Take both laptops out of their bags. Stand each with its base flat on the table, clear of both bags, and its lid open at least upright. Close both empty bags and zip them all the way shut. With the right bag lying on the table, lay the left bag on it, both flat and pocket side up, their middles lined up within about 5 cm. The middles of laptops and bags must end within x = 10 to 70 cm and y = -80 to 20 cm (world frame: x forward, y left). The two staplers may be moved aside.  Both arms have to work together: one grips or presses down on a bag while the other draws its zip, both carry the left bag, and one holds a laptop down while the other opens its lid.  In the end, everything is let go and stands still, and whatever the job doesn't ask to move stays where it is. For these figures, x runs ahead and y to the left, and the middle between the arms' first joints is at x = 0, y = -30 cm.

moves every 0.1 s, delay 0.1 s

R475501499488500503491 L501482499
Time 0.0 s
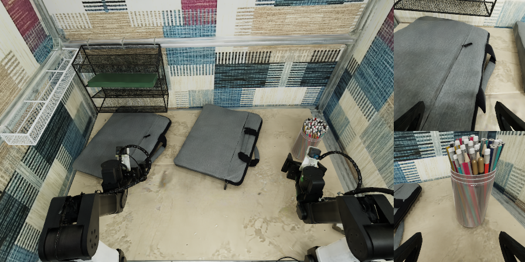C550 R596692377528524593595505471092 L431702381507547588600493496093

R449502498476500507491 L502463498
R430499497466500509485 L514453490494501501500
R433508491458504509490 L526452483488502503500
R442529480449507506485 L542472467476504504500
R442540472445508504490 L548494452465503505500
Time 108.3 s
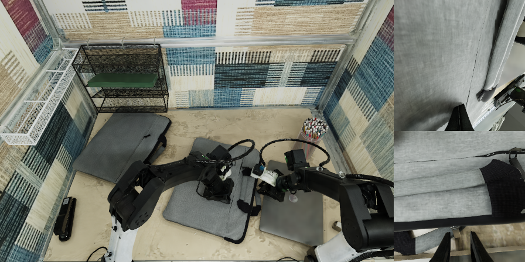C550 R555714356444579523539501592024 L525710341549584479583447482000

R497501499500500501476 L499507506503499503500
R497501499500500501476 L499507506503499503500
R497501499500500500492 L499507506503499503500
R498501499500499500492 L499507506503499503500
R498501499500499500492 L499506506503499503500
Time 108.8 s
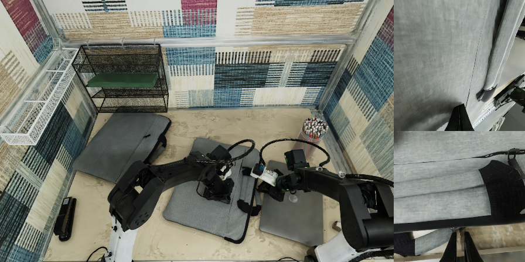C550 R554714356444579523539501592010 L525710341549585479583447482000

R498501499 L499507506503499503500
R498501499 L499507506503499503500
R498501499 L499507506503499503500
R498500499 L499506506503499503500
R498500499 L499506506503499503500
R498500499 L499506506503499503500
R498500499 L499507505503499503500
R498500499 L499506506503499503500
R498500499 L499506506503499503500
R498500499 L499507505503499503500
R498501498 L499506506503499503500
R498500499 L499506506503499503500
R498500499 L499506505503499503500
R498500498 L499506505503499503500
R498500498 L499506505503499503500
R497499493497500493492 L499506506503499503500
R495498489495501487492 L499506505503499503500
R494497482493502485492 L499506505503499503500
R494497476492503487492 L499506505503499503500
R493498469492503493492 L499507505503499503500
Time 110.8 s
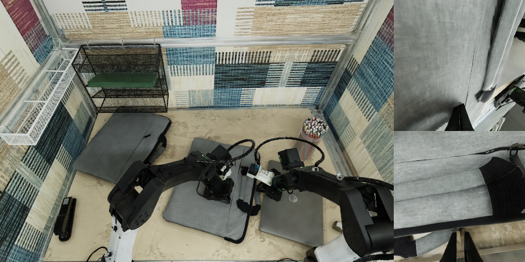C550 R553714356456586525543496590010 L525710341549585479583447482000

R491498466493503497492 L499507505503499503500
R489498461495503503492 L499507505503499503500
R488498460496503506492 L499507505503499503500
R490498468496501506492 L499507505503499503500
R492498478495500505492 L499507506503499503500
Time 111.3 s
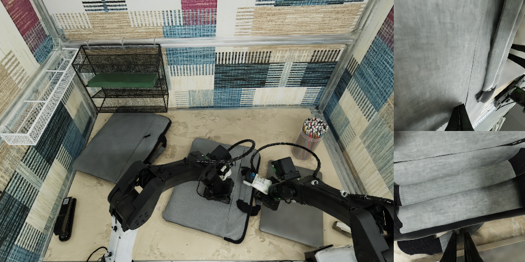C550 R551714347460587528548494587010 L525710341549585479583447482000

R494498484494499504492 L499507506503498503500
R495498486494499504492 L499507506503499503500
R495498486494498504492 L499507506503499503500
R495498486494498504492 L499507506503498503500
R495498487494498504492 L499507506503498503500
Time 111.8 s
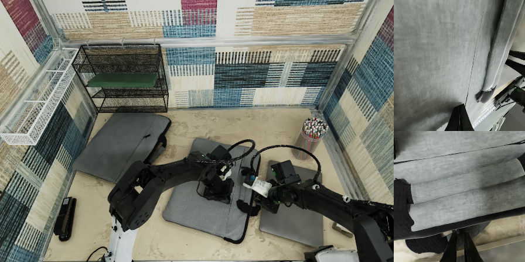C550 R551714346460587528549494587010 L525710341549585479583447482000

R495498488495498504492 L499507506503498503500
R495498490495498504492 L499507506503498503500
R496498493496499504492 L499507506503499503500
R497498496498499503492 L499507506503499503500
R498498499 L499507506503498503500
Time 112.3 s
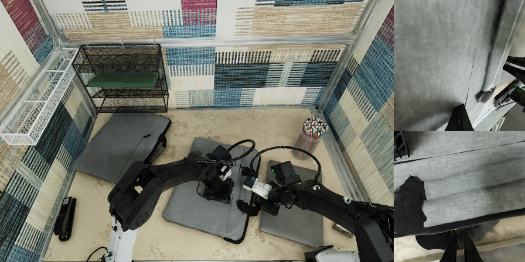C550 R550714343457587523547499588010 L525710341549585479583447482000

R498498501 L499507506503499503500
R499498503 L499507506503498503500
R499498504 L499507506503498503500
R499498504 L499507506503498503500
R500498504 L499507506503499503500
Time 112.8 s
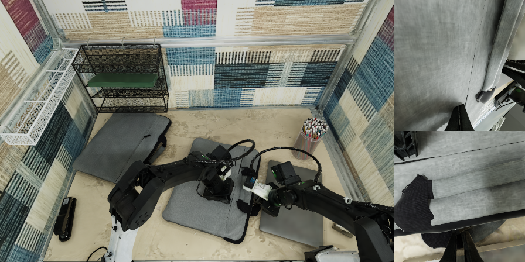C550 R549714342456587522547501588010 L525710341549585479583447482000

R500499504 L499507506503499503500
R500499504 L499507506503499503500
R500499504 L499507506503498503500
R500499504 L499507506503498503500
R497499494502502503492 L499507506503499503500
R494500484504503505492 L499507506503499503500
R491500476504503505492 L499507506503498503500
R490500473503503502492 L498507506503498503500
R490500475502504500492 L498507507503498503500
R490500476502505499492 L498507507503498503500
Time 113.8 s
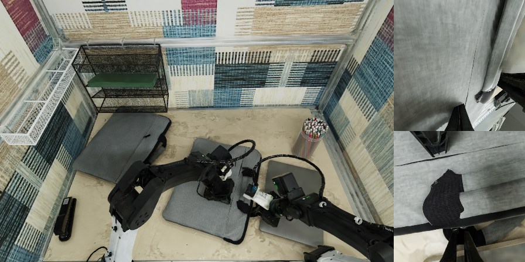C550 R547714333452584525549502587010 L525710340549585479583447481000

R491500477502507499492 L498507507503498503500
R491500479502509498492 L498507507503498503500
R492500481502513498492 L498507506503498503500
R494500484503517498492 L498507506503498503500
R496500487505520497492 L498507506503498503500
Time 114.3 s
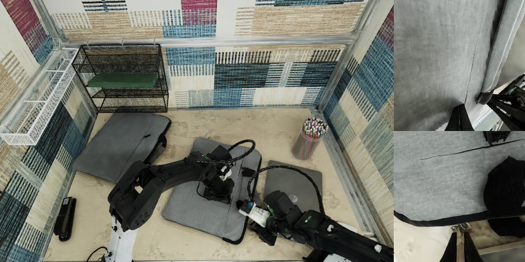C550 R541714317452585523551506586009 L525710340549585479583447482000

R497500490506523497492 L498507506503498503500
R501500502507521497492 L499507506503498503500
R505498515508519498492 L498507506503498503500
R507497523509516498492 L498507506503498503500
R507498523511512497493 L498507506503498503500
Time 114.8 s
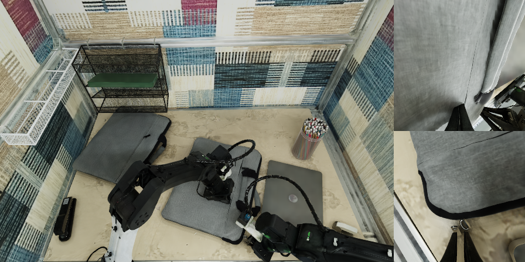C550 R538714309454585524560511579009 L525710341549585479583447482000

R507498523512509496493 L498507506503498503500
R507498524513508496493 L498507506503498503500
R507498524513508495493 L499507506503498503500
R508499523513507495500 L499506505502499502500
R509499522512507495500 L499506504502499502500
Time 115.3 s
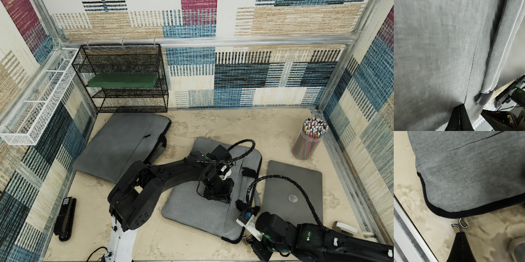C550 R537713309454585525562512577000 L525710341549585480583448481000

R508499522512507495500 L499506504502499502500
R508499521512506495500 L499507504502499502500
R507499519511506495500 L499506504502499502500
R507499518511505496500 L499506504502499502500
R506499517510505496500 L499506504502499502500
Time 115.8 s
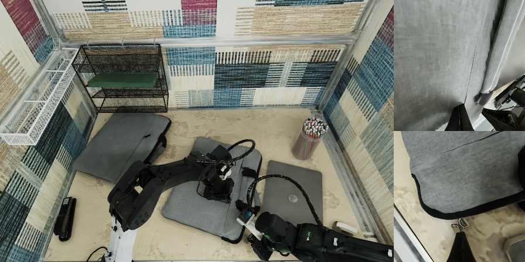C550 R538713311456585529564508576000 L525710341549585480583448481000

R506499515508504497500 L499507504502499502500
R505500511507503497500 L499506504502499502500
R503500508505502498500 L499506504502499502500
R502500505503501499500 L499506504502499502500
R501500502 L499506504502499502500
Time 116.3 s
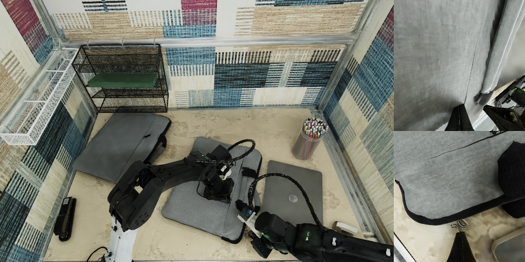C550 R539713314459584536567501574000 L525710341549585480583448481000

L499506504502499502500
L499506504502499502500
L499506504502499502500
L499506504502499502500
R500500499499500500524 L499506504502499502500
R500500499499499500524 L499506504502499502500
R499500498499499500517 L499506504502499502500
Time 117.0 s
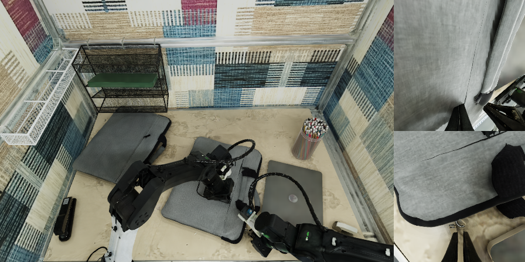C550 R540713315460584538568499573023 L525710341549585480583448481000

R499500497 L499507504502499502500
R499499498 L499507504502499502500
L499507504502499502500
L499507504502499502500
L499506504502499502500
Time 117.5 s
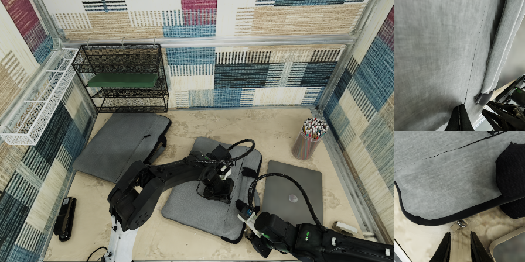C550 R540714314459584536567501574024 L525710341549585480583448481000

R498500501 L499507504502499502500
R496501503501501501500 L499507504502499502500
R494502506 L499507504502499502500
R491501508502501503500 L499506504502499502500
R493500507502501503500 L499507504502499502500
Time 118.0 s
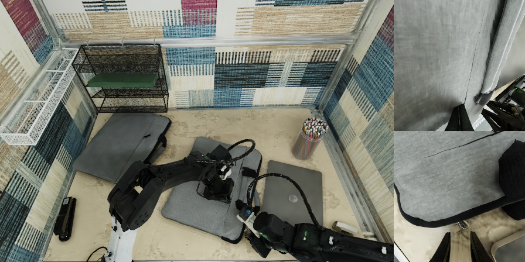C550 R539715315460584536567500574024 L525710341549585480583448481000

R495499505502501502500 L499507504502499502500
R497499503 L499507504502499502500
R499499503 L499507504502499502500
R499500503501501501476 L499507504502499502500
R499499503501501501476 L499507504502499502500
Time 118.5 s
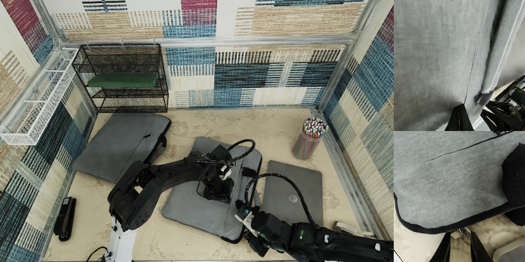C550 R538715315460584536567500574010 L525710341549585480583448481000

R500500502501501501492 L499507504502499502500
R500500502501501501492 L499507504502499502500
R500500502501501501492 L499507504502499502500
L499507504502499502500
L499507504502499502500
L499507504502499502500
L499507504502499502500
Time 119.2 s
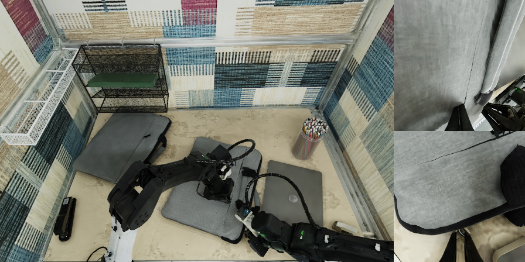C550 R538715316460584536567500574010 L525710341549585480583448481000

L499507504502499502500
L499507504502499502500
L499507504502499502500
L499507504502499502500
L499506504502499502500
L499506504502499502500
L499507504502499502500
L499507504502499502500
L499507504502499502500
L499506504502499502500
L499506504502499502500
R496499491499504499491 L499507504502499502500
R493499481498509499491 L499506504502499502500
R490498477498516499491 L499506504502499502500
R489496479498521499491 L499506504502499502500
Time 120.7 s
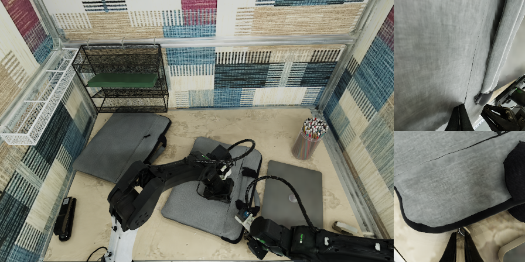C550 R536715312461583539571500570010 L525710341549585480583448481000

R490495485498526499491 L499506504502499502500
R492495488499529500492 L499506503502499502500
R494496491499531500492 L499506503502499502500
R495496493499532500492 L499507503502499502500
R498498495499532499492 L499507503502499502500
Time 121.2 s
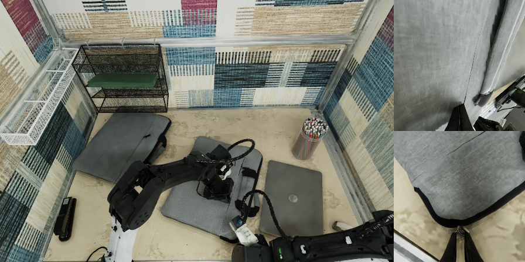C550 R530715306475584548588500547010 L525710341549585480583448481000

R498498496499532499491 L500506503502499502500
R497498496499531499491 L499506502
R496498497499531499491 L499507502
R496498498499531499491 L499507502
R496497499499530499491 L499507502
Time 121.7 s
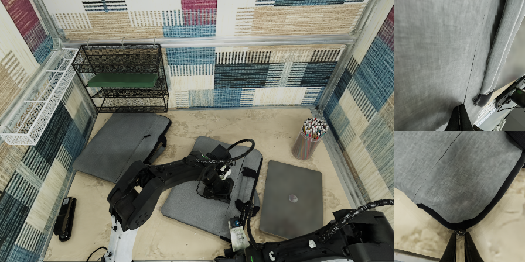C550 R525715304493584553599500513010 L525710342549585481583448481000

R496497499499530499491 L499507502
R496497500499530499491 L499507502
R492497502499529498491 L499506502
R489497503499528498492 L499507502
R486497504499527499492 L499507502
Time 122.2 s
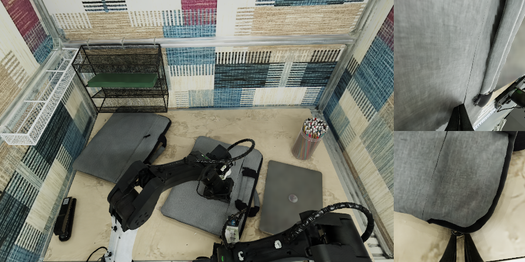C550 R519715306510584552598500480010 L525710342549585481583448481000

R486497505498526498492 L499506502
R492497502498519498492 L499507502
R499497499498512498492 L499507502
R502497497499506499491 L499507501
R502497497499504499491 L499507501
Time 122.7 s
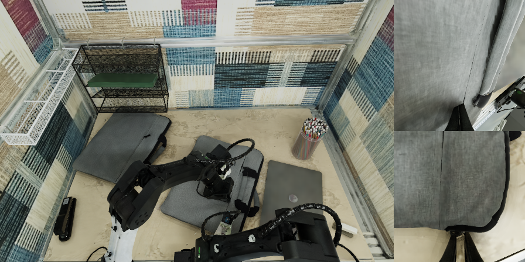C550 R515715308520585549592500462010 L525710342549585481583448481000

R501498497499504499492 L499507501
R501498497499504499492 L499507501
R501498497499503499492 L499507501
R501498498 L499507501
R501498498 L499507501
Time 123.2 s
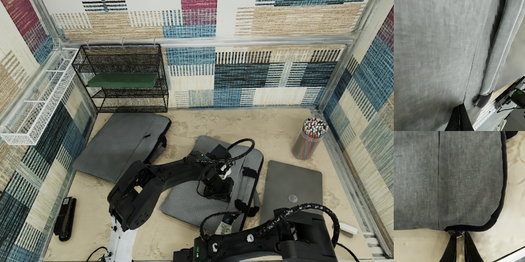C550 R515715307522585548591500458010 L525710342549585481583448481000

R501498498 L499507500
R501498498 L499507501
R501498499 L499507501
R501498499 L499507500
R501498499 L499507501
R501498499 L499507501
R501498500 L499507501
R501498500 L499507501
R501498500 L499507501
R501498500 L499507501
R501498500 L500500500
R501497500 L500494500
R501497500500499499517 L500477500
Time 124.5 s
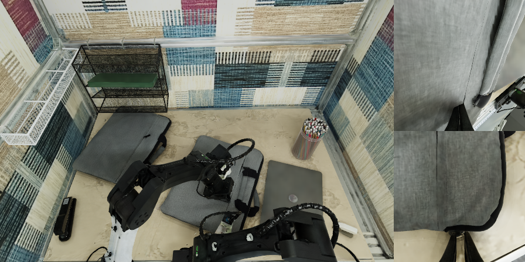C550 R515715307522585547590500457010 L525710342549585481583448481000

R501498500500499499517 L501461501
R503499501501499499514 L498449502
R506501502 L499439503503500497500
R504486497500498498500 L475446504508500497514
R501470492500497499500 L451452505514500498507
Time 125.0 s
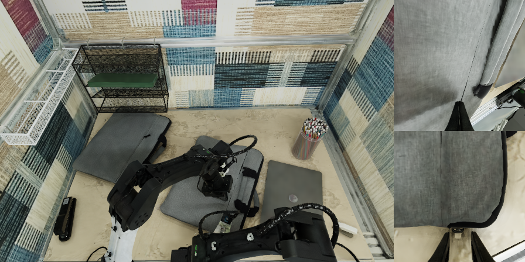C550 R514714307522586546591499458026 L520704341540590481588457482003

R502458495499499500500 L429462508518500499506
R503453501498502502500 L422471511521501500500
R524460526493503503510 L423479513522503500506
R541469547487502503510 L426482513523504500505
R551477564483501504513 L427482516525505500507
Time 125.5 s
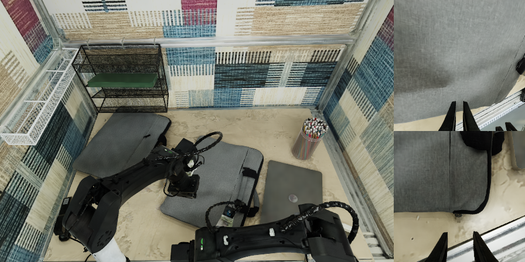C550 R518697311518590541590502457035 L485700342532595497592468479012

R547482566481498506508 L428481518526506500505
R533495561481492506506 L428481519527506501507
R522504560481488507500 L428483520528507502505
R511513560483486508500 L428484520528508503507
R502516565484485509500 L428484521528509504505
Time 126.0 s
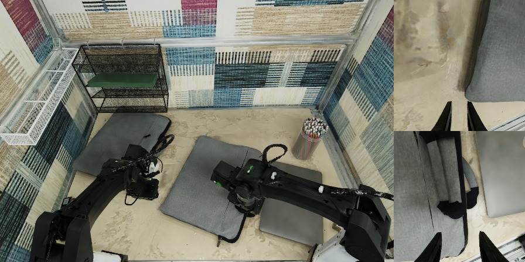C550 R539692337514598517588496452045 L450702345525595517595479477022

R498520568486486510500 L427483522529510505507
R499522570486486510500 L428482523530511505500
R497516548491489509500 L428481525531512506506
R493510527496491507500 L428480527531513507500
R493506507499494504500 L455481526526513505500
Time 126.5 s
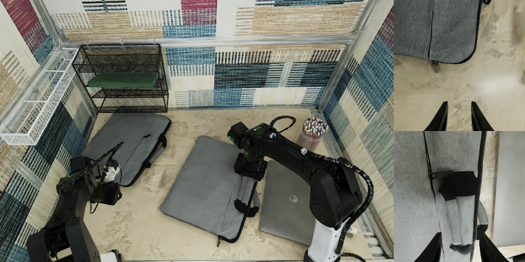C550 R543697359504600502592497461045 L415704346517592536597491476032

R492504504500496503500 L481478526521513504500
R493504505501498503500 L500472528519512503500
R494504506 L503472525517509502500
R495504506 L502473523515506501500
R496504505 L502474522514505501500
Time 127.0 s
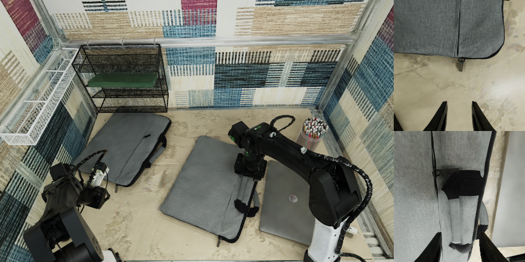C550 R541697359502600501594499465045 L410705347518589541595495468032

R497504505 L501475520513503501500
R499503503 L500479516510502500500
R500502502 L500487509506501500500
L501495503
hold
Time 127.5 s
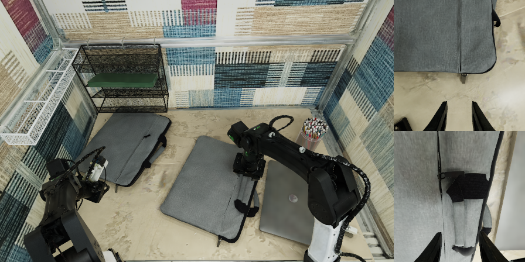C550 R540698360501600502594500465045 L410699353519584551594500465032

L501501498
L500502498
L500502498
L500502498
L500502498
L500502498
L500502498
L500502498
L500502498
R500511501 L500502498
R500521503 L500502498
R500520502 L500502498
R500515500 L500502499
R499515501
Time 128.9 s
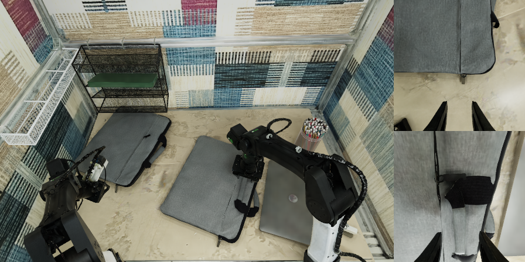C550 R540702360502600502594499465045 L410698353519584551594500465032

R500520501
R501522499
R500519499
R499514501
R500512501
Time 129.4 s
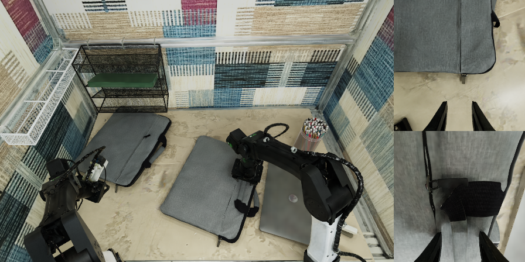C550 R540709360501600502594499465045 L410698353519584550594500465032

R500509500
R501507499
R501505499
R501504498
R501504498499500499460
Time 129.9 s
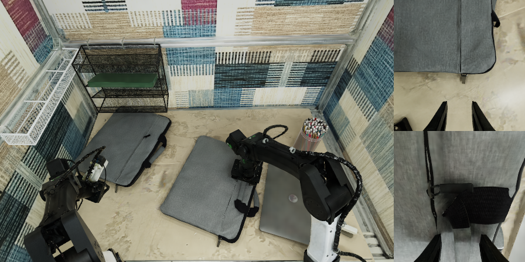C550 R540710361501600503594500465045 L410698353519584550594500465032

R502504498499500499460
R502504498499500499477
R501504498499500499484
R501504498499500499484
R502504498499501499484
R502504498
R502504498
R502504498
R502503498
R502503498
R502503498
R502503498
R501503498
R501503498
R502503498
R502503498
R502503498
R502503498
R502503498
R502503498
R504501508499504500490
R506498518499507500490
R507496530499510500490
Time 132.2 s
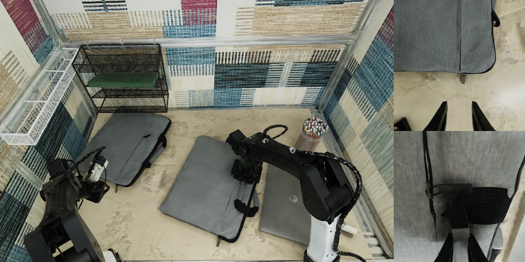C550 R540710362501600503594500465017 L410699352519584550594500465032

R510495539499514500490
R512495542499518500490
R512495543499520499490
R510495530500516499490
R510495527500518499490
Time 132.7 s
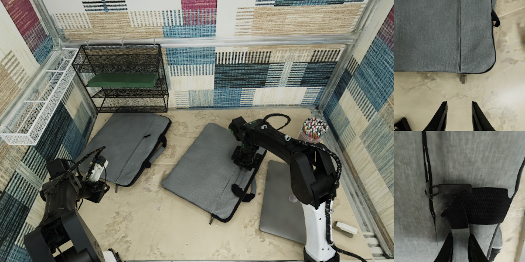C550 R542710378501600502586500449018 L410699352519584550594500465032

R511495527500520499490
R510495533500524499490
R513495531500526499490
R513495525500527499490 L502510502
R512495522500527499490 L504521505
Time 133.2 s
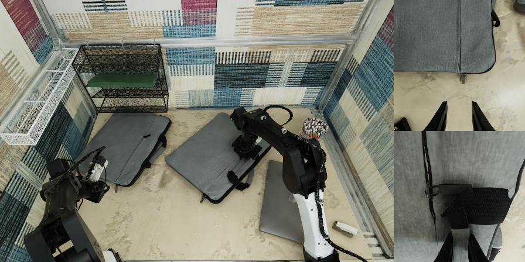C550 R544710388501600501575500433018 L410699353519584550594500465032

R511495520500527499490 L506530507500501500500
R511495519500528498490 L504531510
R510495512500521498490 L498517511503500502500
R511495512500522498490 L496511513504499503500
R511495513500523498490 L495509513505499503500
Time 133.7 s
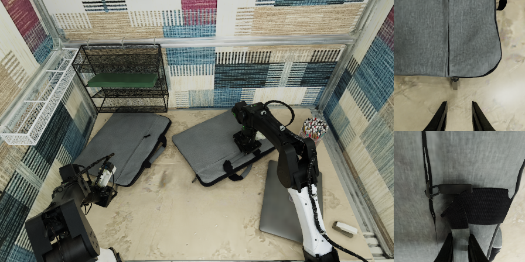C550 R545710395501600501554500416018 L413711353522585547593497463032

R512495516500526498490 L497511513503499502500
R513495515500527498490 L499512511
R514495513500527498490 L498505513502499502500
R513495512500524498490 L499500512503499502500
R512495510500522498490 L498498511502499502500
